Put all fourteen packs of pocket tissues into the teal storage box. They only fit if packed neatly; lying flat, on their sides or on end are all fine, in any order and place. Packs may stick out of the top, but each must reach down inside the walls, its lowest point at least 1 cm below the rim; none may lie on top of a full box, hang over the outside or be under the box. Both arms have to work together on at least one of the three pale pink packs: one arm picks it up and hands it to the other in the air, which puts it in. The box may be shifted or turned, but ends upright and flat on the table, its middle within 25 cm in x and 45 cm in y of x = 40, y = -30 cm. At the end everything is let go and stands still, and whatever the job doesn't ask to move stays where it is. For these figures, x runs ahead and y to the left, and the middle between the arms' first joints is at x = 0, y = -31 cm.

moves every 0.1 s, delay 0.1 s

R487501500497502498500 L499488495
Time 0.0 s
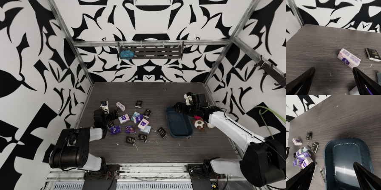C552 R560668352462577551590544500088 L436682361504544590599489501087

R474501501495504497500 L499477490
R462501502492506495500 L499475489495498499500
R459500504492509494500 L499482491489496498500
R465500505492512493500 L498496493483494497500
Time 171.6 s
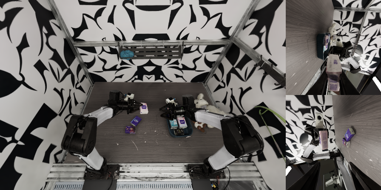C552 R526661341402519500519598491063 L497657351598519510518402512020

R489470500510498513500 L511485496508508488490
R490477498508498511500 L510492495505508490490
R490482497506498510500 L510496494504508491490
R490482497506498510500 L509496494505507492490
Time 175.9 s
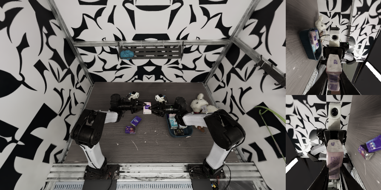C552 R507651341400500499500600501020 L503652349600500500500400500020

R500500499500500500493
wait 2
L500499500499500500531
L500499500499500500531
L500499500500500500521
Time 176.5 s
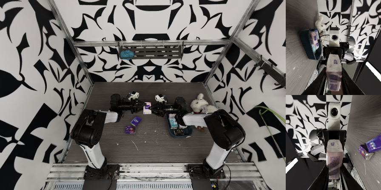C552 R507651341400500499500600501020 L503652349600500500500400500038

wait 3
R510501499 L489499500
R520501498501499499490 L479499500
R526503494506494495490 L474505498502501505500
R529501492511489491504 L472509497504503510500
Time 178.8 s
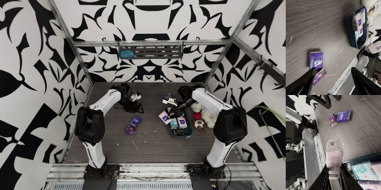C552 R539662332435568466529563572020 L491671347557581490573444460080

R532497482513485484500 L491520499507509528500
R532497481513485484490 L490520499507508528500
R532501478511485484490 L490518500507508528500
R532505478510485483504 L490518500507508529500
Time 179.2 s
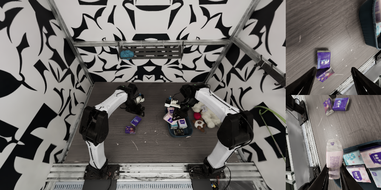C552 R546663331450582472526546585020 L490676347537593492580464451080

R531507479510485483500 L490517501508508529500
R529507481511484483490 L490516501508507529500
R529507483512485483490 L490510501505504521500
R528508485513485484504 L490505502503501514500
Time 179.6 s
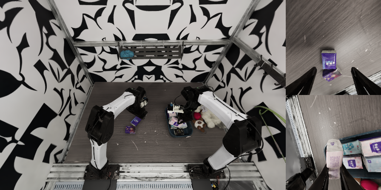C552 R556666327470593478517527595020 L490682346509600498580492440080

R521505488508489488500 L490500502501499508500
R518506490508490489490 L493498501500499505500
R516507491507491490490 L495498500499499504500
R516508488506492490504 L496498499499499503500
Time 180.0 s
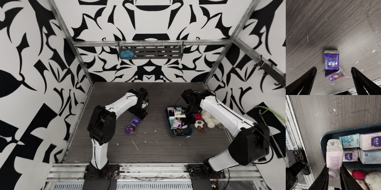C552 R561667325483598487508515599020 L489683347502600501579499439080

R513503490504494493500 L497500498
R510503492504495494490 L497501498
R509505492503496494490 L498501498
R508507491503495494504
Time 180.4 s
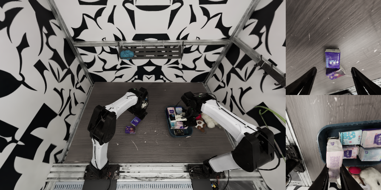C552 R565670324493600494500506600020 L488682347500600500580500440080

R508507491503495494500
R508506491504495494490
R506504492502497495490
R505501493501499497504
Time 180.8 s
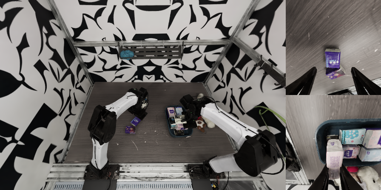C552 R566673324499600500494500600020 L488682347499600500580500440080

R504500493
R504500491498501499490
R503499490497501499490
R503499490497501499504
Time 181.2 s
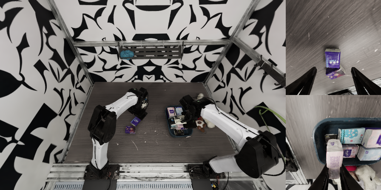C552 R566673324501600502493498600020 L488682347499600500580500440080

R503499490497501499500
R503500491497501499490
R502500493497501500490
R501501496498501500504
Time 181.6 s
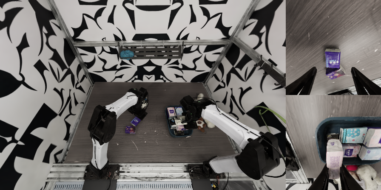C552 R567673323501600501493499600020 L488682347499600500580500440080

R500501498
R499500499499500500490
hold
R499500500500500501504
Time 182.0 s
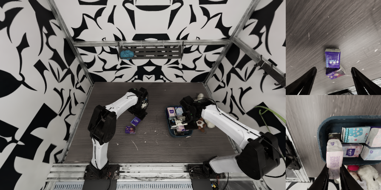C552 R567673322502600500493501600020 L488682347499600500580500440080

hold
R499500501500500501490
R498510501 L501515503
R497519502500500500504 L501530504
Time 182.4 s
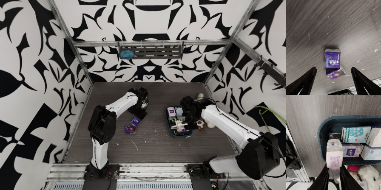C552 R567673321502600499493501600020 L488683347500600500580500440080

R497527502 L500540503
R497528504501500500490 L499545502
R497527506 L500538502
R497524507502500501504 L501531503
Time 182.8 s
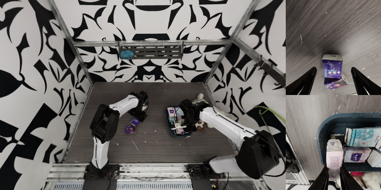C552 R568680320502600498493503600020 L488692347499600499580500440080

R497519508 L501520503501500500491
R497516507502500501490 L500513502501500500491
R497511507 L499508500500500500484
R498508505501500500504 L498507498499500501489
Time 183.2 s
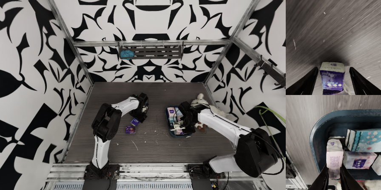C552 R567684321502600499493501600020 L489697348500600501580501440070

R498506504 L498506497498500501494
R499505503500500500490 L498506497
R499505502 L498506497
R499505501499500500504 L498505497
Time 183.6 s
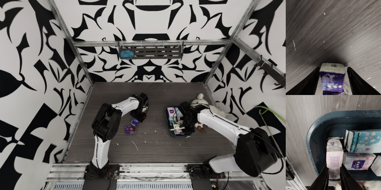C552 R567685321501600500493500600020 L489697348500600502580501440062

R500504501499500500514 L498503498499500501471
R500503501500500500513 L499501499500500500471
R500501500500500500508 L499501499500500500484
L499500499500500500492
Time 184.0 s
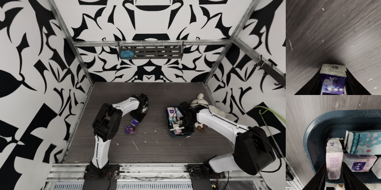C552 R567686322502600499493501600032 L488699348499600500580501440041

L499500499500500500492
L499500499500500500492
L499499499
L499499499
R500485500 L500486499
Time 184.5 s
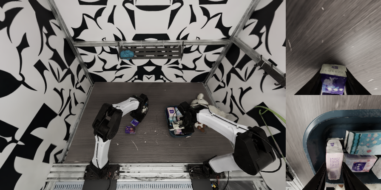C552 R567686322502600499493501600032 L488699348500600501580501440041

R500470500 L499474499
R499459500497504503500 L500461499498499495490
R498454500493507507500 L501450501497497490490
R495461497488512511500 L503448503497495482490
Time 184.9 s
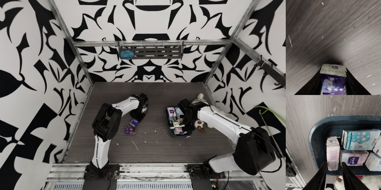C552 R566679323500600499494501600032 L488696347499600497580499440041

R492470494484514513500 L505451502496494477490
R486480493480515515500 L508457499495494474490
R481484494479516516500 L511460499494494472490
R477483497480517517500 L515461499494495470490
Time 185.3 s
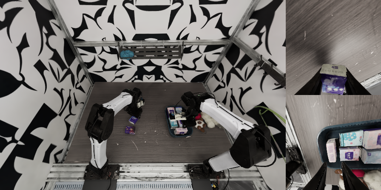C552 R563671325487598488506513599032 L486686348517598492584481449041

R475482499481517517500 L517459499495495469490
R474482499481518518500 L519458500495495469490
R474482500481518518500 L521457499495495469490
R474483501480518518500 L522458498495494469490
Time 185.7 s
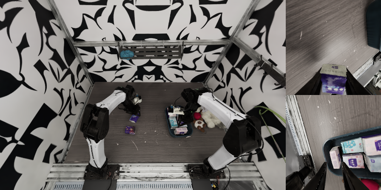C552 R557668326470592475518532593032 L487680348542590487580457459041

R473482503481518518500 L522458499495494469490
R473482504481518518500 L522457499495493468490
R473481504481519519500 L523458501495492468490
R473481506481519519500 L523458501495492468490
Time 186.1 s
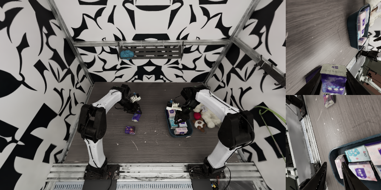C552 R549666328451581466527550582032 L491674347564575485570435470041

R473481507481519519500 L524457503496492468490
R472480509481519519540 L524456504497492467490
R472480510481519519540 L523455506497492467490
R472480513482519519534 L523454507497492467490
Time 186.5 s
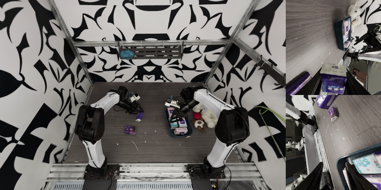C552 R542663329434565463531569566060 L496669346582556486554417483041

R473481514483519519514 L522453508498492467490
R473483514482519520508 L522452508498492466490
R473485513482519520500 L522450509499492466490
R472484514482519520500 L523446511501493466490
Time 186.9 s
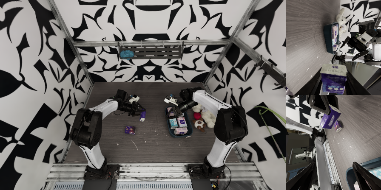C552 R535660331419548467530583547084 L500666346594533493533406500041

R473481516484519520500 L524443512502493465490
R472474516486518521500 L521446506504496471490
R471468518489517521500 L518450501506499475490
R478468517495512518500 L514457496506501480490
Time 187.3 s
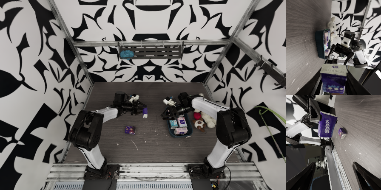C552 R528662333408530476525594522084 L503661350599516502516401505041

R480468520496511517500 L510465494506502484490
R481469519496510516500 L507469494507503489490
R482469517497509515500 L505472496509503493490
R485468514501507513500 L505479496508504495490
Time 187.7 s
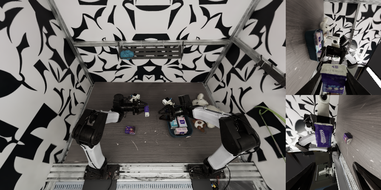C552 R523661335403518486517598506084 L505656350600504504504400507041

R487467512503506513500 L505484496507504497490
R488470511503507512500 L505486496507503497490
R489475511503508510500 L504489497507502498490
R489480511501508509500 L503491499506502498490
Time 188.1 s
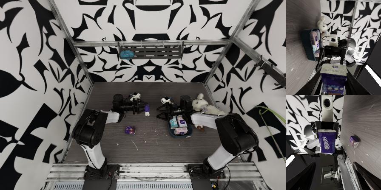C552 R520656337401508490508600500084 L506654349600502502502400505041

R490482512501509509500 L501494501504501499490
R493484511502508508500 L500496502
R496486509504506506500 L500499502
R498486507506505504500
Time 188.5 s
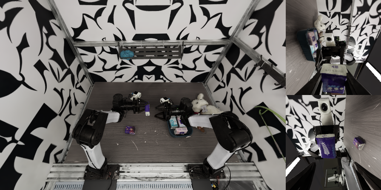C552 R517655338400503494504600494084 L507652349600500500500400500041

R498488506506504503500
R499490505506504503500
R499490505506503503500
R499491504506503502500
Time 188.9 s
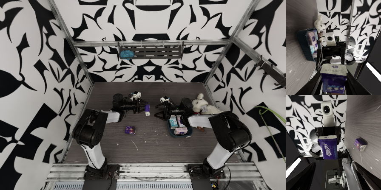C552 R517654339400501497501600495084 L507651349600500500500400500041

R499494503504502501500
R499496501503501501500
R500497500
R500497500
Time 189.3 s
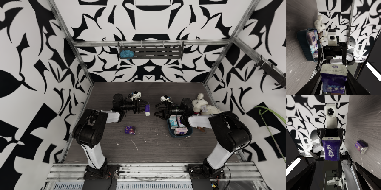C552 R517652340400500499500600498084 L507652349600500500500400500041

hold
hold
hold
R488499498
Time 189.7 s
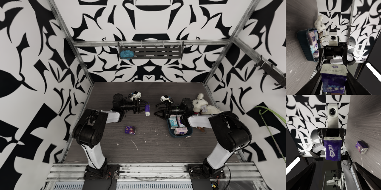C552 R517652340400499499499600499084 L507652349600500500500400500041

R475497496
R467497497
R467498502
R475502507
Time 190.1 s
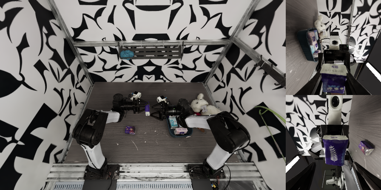C552 R510651337400499496499600500084 L507652349600500500500400500041

R480506509498503498500
R488507508497503498495
R493505507498502498495
R497505507498502499500
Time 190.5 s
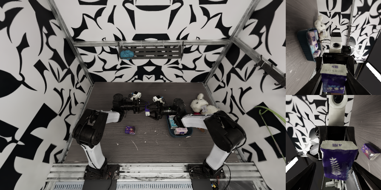C552 R503650337400499497499600501082 L507652349600500500500400500041

R498505506
R498504505
R498504504
R499503503499500499487
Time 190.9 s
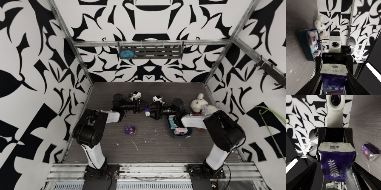C552 R503651338400500499500600500080 L507652349600500500500400500041

R499502502499500499487
R500501501499500500493
hold
hold
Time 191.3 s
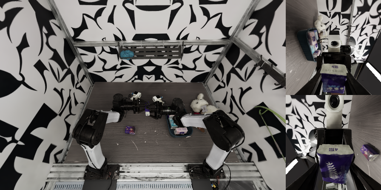C552 R503651339400500499500600499068 L507652349600500500500400500041

hold
R501499500500500500466
R500499500500500500466
R500499500500500500482
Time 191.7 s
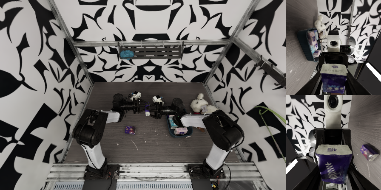C552 R503651339400500499500600499046 L507652349600500500500400500041

R501500500500500500493
R501500499500500500493
R501500499500500500493
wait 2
L500499500500500500531
L500499500500500500531
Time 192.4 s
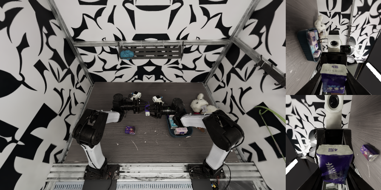C552 R503651339400500499500600499041 L507652349600500500500400500045

L500499500500500500521
hold
hold
hold
R510500499500500499490 L489499500
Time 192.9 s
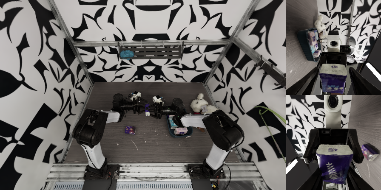C552 R503652339400500499500600499041 L507652349600500500500400500070

R521501500500500498490 L478499500
R528502498501499492490 L466501496500499505500
R532501498503498486490 L456502492500498509500
R526501495503497485490 L461502486500499510500
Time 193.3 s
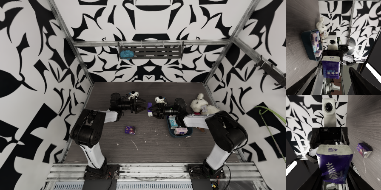C552 R508653339400505501505600498041 L500652351600503503503400501070

R524507492502496482490 L462506481499500514500
R526513492500496479490 L462514480496500518500
R525514492498496481490 L464518478494500518500
R528514490498496480490 L456517473493499521500
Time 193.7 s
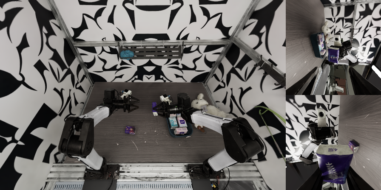C552 R516653340402521501521598501041 L490650351599513506513401498070

R529515489499497478490 L449515469494498525500
R527512490499497480490 L453515468493499523500
R529510489500497480490 L451516465492499525500
R532510489500497479490 L453517464491500524500
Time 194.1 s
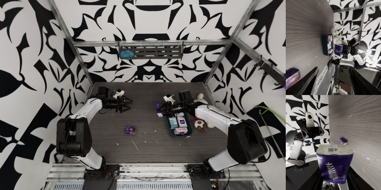C552 R523657339408540499540592501041 L477651349594531512531405499070

R529508490500498481490 L464516467491501520500
R530507490500498480490 L465512470492500520500
R531508489499498479490 L462508472494500520500
R528505491499498481490 L465504477496499518500
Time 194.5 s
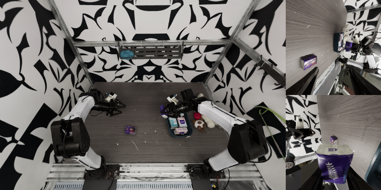C552 R531660338417556499556583502041 L464656344585551512551414506070

R530505492500498480490 L463502477497499519500
R532506492499498479490 L462503477496499520500
R530505492499498481490 L466502478496499518500
R531506492499498480490 L463503478496498519500
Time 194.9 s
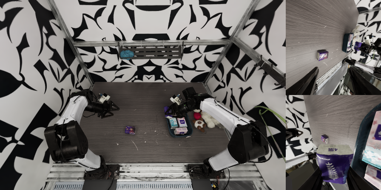C552 R539662337430571499571570504041 L452657340573567515566426509070

R533508492498498479490 L462504477495498520500
R530506492498499481490 L466503479495498517500
R532507493498499480490 L463502479496498518500
R533508493498499479490 L461503478495498520500
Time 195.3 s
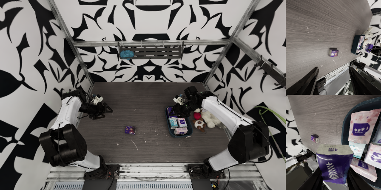C552 R547665337444583499583556506041 L440658337558579517579439513070

R530506494498499481490 L465502479496498518500
R531507494499499480490 L463502479496498519500
R533509494498500478490 L460503479496498520500
R530507494498500480490 L464503481496498517500
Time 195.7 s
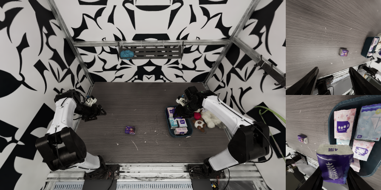C552 R555667336461592500592539507041 L428659334542589517588455517070

R531509493498500479490 L462502481496498519500
R531511493498499479490 L460502482496498520500
R528511493498499481490 L463501484497498519500
R524513492497499482490 L465501485498498518500
